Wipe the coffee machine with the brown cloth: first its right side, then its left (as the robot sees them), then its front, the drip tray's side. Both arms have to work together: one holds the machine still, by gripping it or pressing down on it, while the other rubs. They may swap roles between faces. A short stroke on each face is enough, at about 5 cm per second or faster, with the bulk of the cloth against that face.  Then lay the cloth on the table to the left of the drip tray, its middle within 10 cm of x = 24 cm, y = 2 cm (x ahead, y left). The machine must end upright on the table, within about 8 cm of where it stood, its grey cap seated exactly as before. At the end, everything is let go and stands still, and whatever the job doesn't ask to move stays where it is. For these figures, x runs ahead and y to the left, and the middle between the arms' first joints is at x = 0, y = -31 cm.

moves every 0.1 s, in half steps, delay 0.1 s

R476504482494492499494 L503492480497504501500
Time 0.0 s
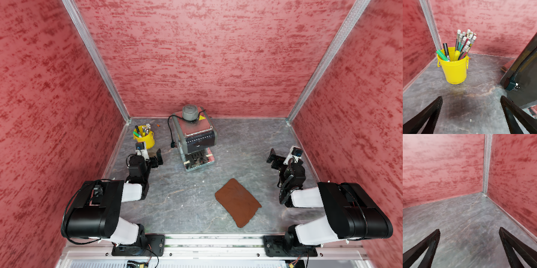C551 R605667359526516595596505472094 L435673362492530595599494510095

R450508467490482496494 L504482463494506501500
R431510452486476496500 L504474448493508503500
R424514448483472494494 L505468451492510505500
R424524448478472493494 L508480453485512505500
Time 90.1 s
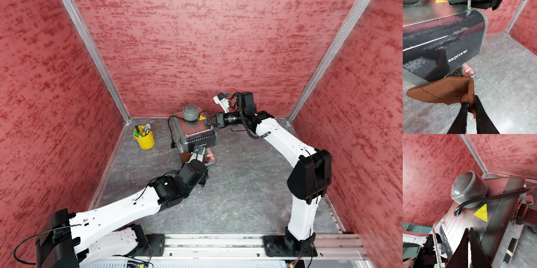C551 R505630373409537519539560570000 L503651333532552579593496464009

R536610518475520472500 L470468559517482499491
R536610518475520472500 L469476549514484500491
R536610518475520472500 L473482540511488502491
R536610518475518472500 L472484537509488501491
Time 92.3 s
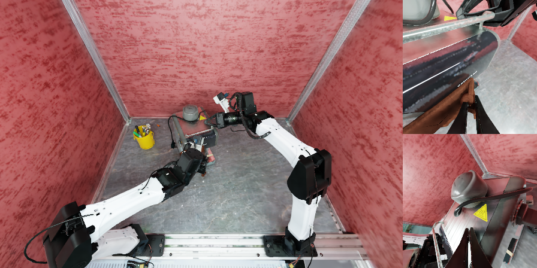C551 R505630373409537519539560570000 L501648344532548582594496466009

R536610518475520472500 L474492515508488503491
R536610518475520472500 L475492513506488501491
R536610518475520472500 L475492513506488501491
R536610518475518472500 L476492511506488501491
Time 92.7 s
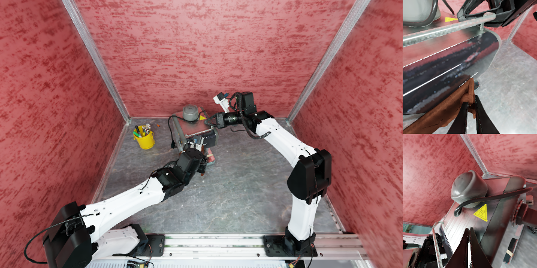C551 R505630373409537519539560570000 L501648344531548582594497466009

R536610518475518472500 L476492511506488501491
R536610518475518472500 L476492511506488501491
R536610518475518472500 L476492511506488501491
R536610518475520472500 L476492511504488500491
R536610518475520472500 L478492512504488500491
R536610518475520472500 L479494511504488500491
R536610518475518472500 L479494511504490500491
R536610518475518472500 L480494509504490500491
R536610518475518472500 L480494509504490500491
R536610518475518472500 L480494509504490500491
R536610518475520472500 L494488517504490500491
R536610518475520472500 L507482526504490500491
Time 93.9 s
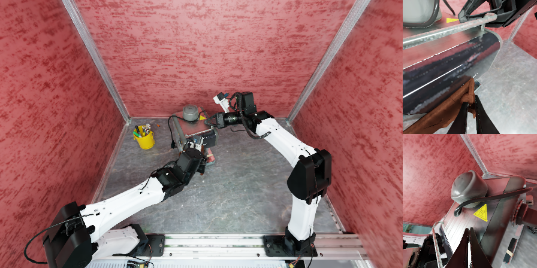C551 R505630373409537519539560570000 L501648344531548582594498466009

R536610518475520472500 L520476532504490500491
R536610518475518472500 L534470533506490499491
R536610518475518472500 L535466534507488497491
R536610518475518472500 L533464534507488497491
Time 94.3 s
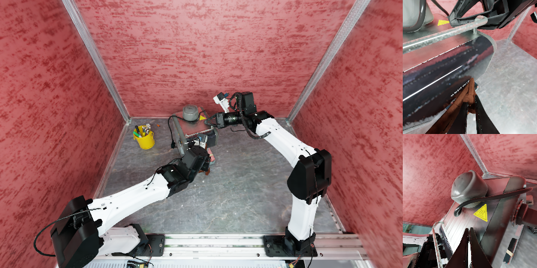C551 R505630373409537519539560570000 L506647347531549582594499465009

R536610518475518472500 L534462533505488496491
R536610518475520472500 L535462531505488496491
R536610518475520472500 L536458518505488496491
R536610518475520472500 L536458503505488496491
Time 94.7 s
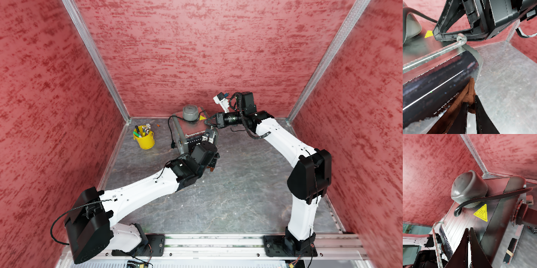C551 R505630373409537519539560570000 L513643349530548582594499466009

R536610518475518472500 L525458478502490497491
R536610518475518472500 L516464458498494499491
R536610518475518472500 L493482435486502508491
R536610518475518472500 L475490416478512512491
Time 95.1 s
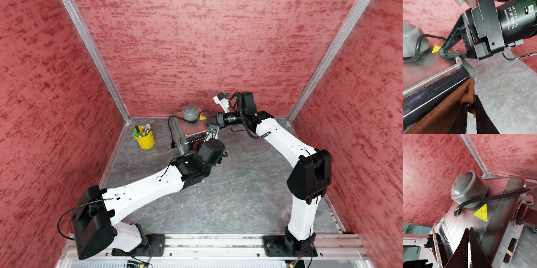C551 R505630373409537519539560570000 L515637348525545586596500472009

R536610518475520472500 L475492426479514511491
R536584518474520477500 L463496430476518511491
R536560518477518481500 L456512430473522514491
R533542518477518484500 L452522430469526516491
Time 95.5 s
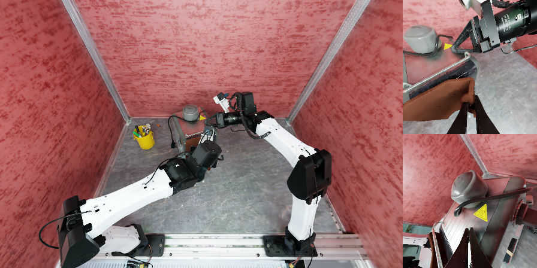C551 R506630373409538519540560569000 L508632341525550583596501471009

R535520519479518489500 L440526430466528517491
R533500523484518495500 L433540433464528520491
R531478526491516499500 L430552431462532523491
R527476529497514501500 L455554437466530521491
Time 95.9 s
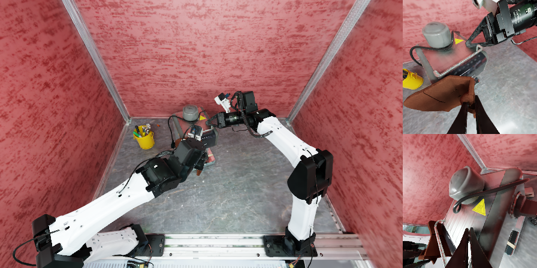C551 R507630372411541517542566562000 L495629336526557578594503467009

R538460533503516502514 L456554435464530520491
R549456538507518504507 L454554434462532519491
R559448541510522504505 L436554432461532518491
R556450542512522503500 L456546438465530514491
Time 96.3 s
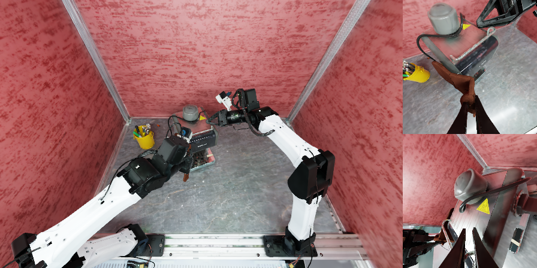C551 R509627372409539516541570558005 L483632332525566571592506462009

R572444540513526501508 L461552434472530511491
R583438537514530500508 L461560434477530507492
R590438537515532498500 L454558438478524505492
R601446539515534498508 L452554442483522501492
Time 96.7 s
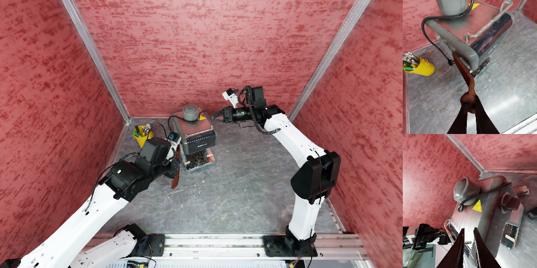C551 R516621375410537522543571556013 L471637328523571567591509459009

R603462538512536496508 L458552446486524500492
R596478539509534494500 L466558448485526498492
R600478541510534492508 L469560455486526496492
R604478541510536492508 L472562459487528494492
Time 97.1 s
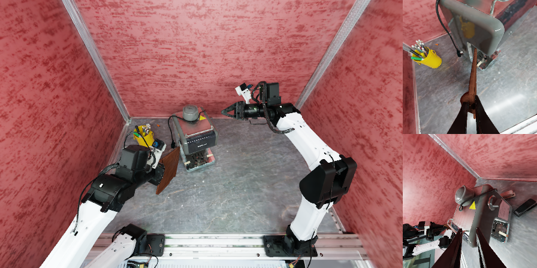C551 R527617377412536531547571552023 L459642324521572567591511460009

R601478539510534492505 L481560462487526494492
R579480532510530492500 L487558471484524488492
R554486527510524492500 L489560479482520484492
R539490524510520492500 L496554483481516481492
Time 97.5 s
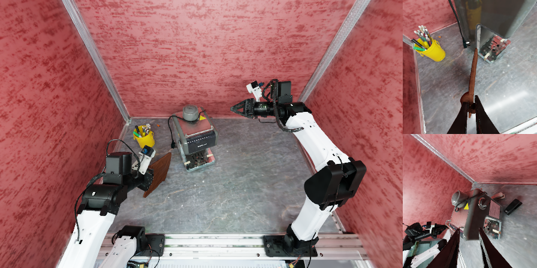C551 R535615379414536537551571549028 L446650322518574565592510463009

R537492523510520492500 L500560488480516478492
R536492522510520492500 L501568494482514477492
R536490522510520492500 L503560495484512476492
R536488525512518491500 L502560501486510477492
